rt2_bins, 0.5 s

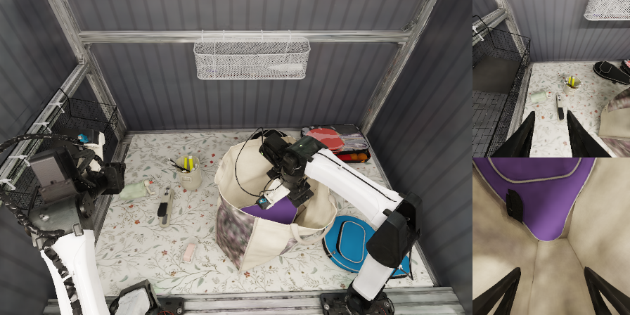R 296 -122 187, 25 -12 -96, 81 57 14, 94. L 264 357 359, 86 0 -52, 0 -100 0, 45. Camera -137 53 865, 64 -2 -77, -2 -100 0

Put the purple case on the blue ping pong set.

0 129 116 88 111 144 125 0 128 128 128 128 128 128 132
